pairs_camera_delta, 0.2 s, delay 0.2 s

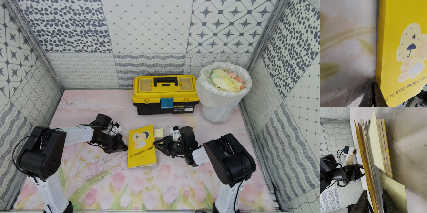R -16 189 918, -86 0 51, 37 70 61, 22. L -176 212 950, 63 46 63, 78 -45 -45, 0. Camera 884, 0 -63 -78

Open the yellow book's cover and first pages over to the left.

R: position x=-7 y=-14 z=-6 rotation rx=+0.6 ry=-0.4 rz=+0.4 grip=-1 | L: position x=+1 y=+4 z=+0 rotation rx=-0.8 ry=+0.1 rz=-0.1
